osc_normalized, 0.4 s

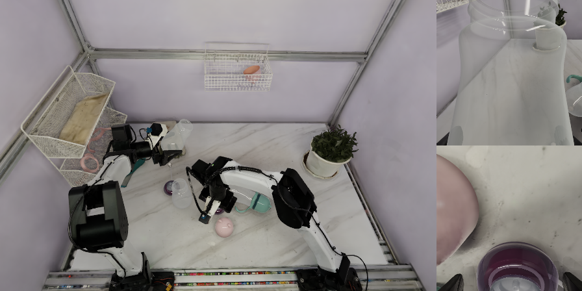R 264 56 25, -1 -2 -100, 47 88 -2, 85. L 407 214 234, 41 -89 -19, -91 -39 -15, 78. Camera -143 82 870, 65 -3 -76, -2 -100 2

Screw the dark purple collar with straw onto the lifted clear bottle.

[0.000, -0.004, -0.030, 0.000, 0.000, 0.000, -0.77, 0.000, 0.000, 0.000, 0.000, 0.000, 0.000, 0.20]
